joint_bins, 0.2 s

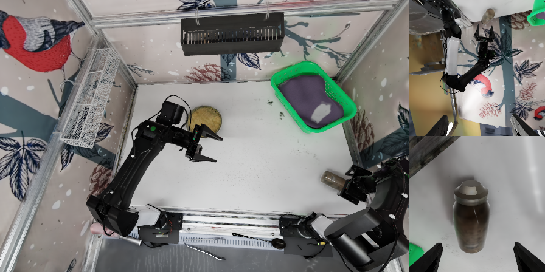R joints -49 77 52 -61 -11 69, 168 -450 83, 17 9 -98, -87 47 -11, 88. L joints -21 86 84 -64 74 -110, 221 48 324, -24 -94 -25, 96 -26 8, 72. Camera 5 10 925, 40 12 -91, 5 -99 -11

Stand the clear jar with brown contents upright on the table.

134 134 119 143 129 134 237 128 128 128 128 128 128 193
